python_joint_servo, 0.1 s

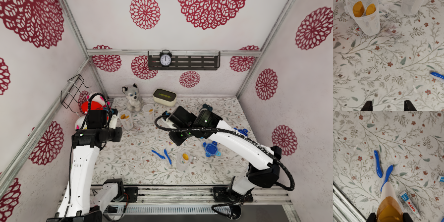R joints 57 94 106 -76 3 12, 204 15 289, 31 35 -88, 73 -69 -2, 23. L joints 3 57 67 -66 7 9, 240 302 261, 57 -8 -82, -14 -99 0, 31. Camera -130 53 879, 64 0 -77, 0 -100 0
right.servo_j([1.000, 1.649, 1.849, -1.324, 0.060, 0.208])
right.gripper.move(0.023)
left.servo_j([0.054, 0.993, 1.171, -1.157, 0.119, 0.166])
left.gripper.move(0.031)

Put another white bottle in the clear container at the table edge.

right.servo_j([1.094, 1.501, 1.720, -1.405, 0.150, 0.407])
right.gripper.move(0.019)
